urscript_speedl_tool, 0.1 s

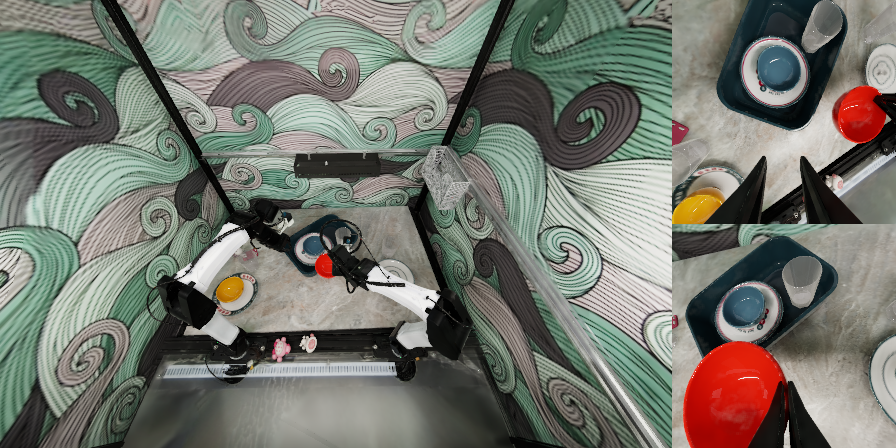R 16 735 415, -17 76 63, 98 18 5, 6. L -209 665 452, 31 92 23, 87 -18 -46, 37. Camera 894, -1 76 65, 100 1 0

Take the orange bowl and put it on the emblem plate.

speedl(in_tool([-0.003, 0.142, -0.011, 0.00, 0.00, 0.00]), a=5) # right
rq_move(255) # right
speedl(in_tool([-0.056, -0.135, -0.024, 0.08, 0.02, -0.20]), a=5) # left
rq_move(139) # left
